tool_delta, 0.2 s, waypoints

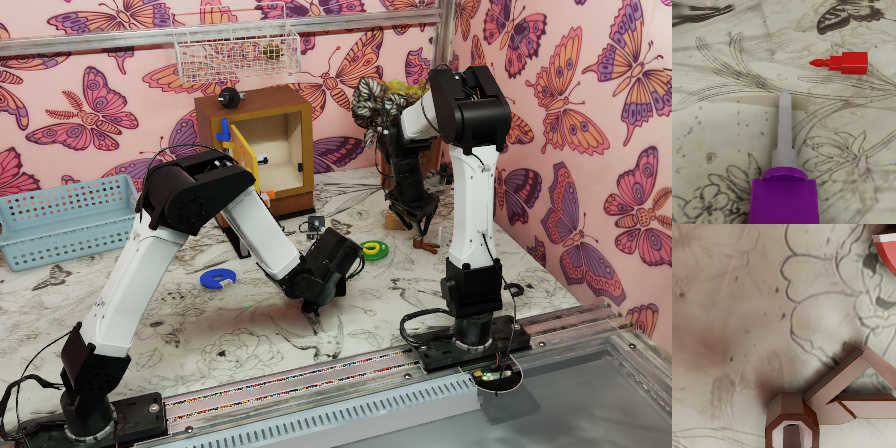R 170 666 1115, 20 97 16, 64 0 -77, 35. L -39 689 982, -4 45 89, 100 0 5, 42. Camera 715, 0 51 86, 100 0 0

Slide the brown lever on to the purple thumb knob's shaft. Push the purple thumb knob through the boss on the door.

R498501515500501499500 L498498515498495501499
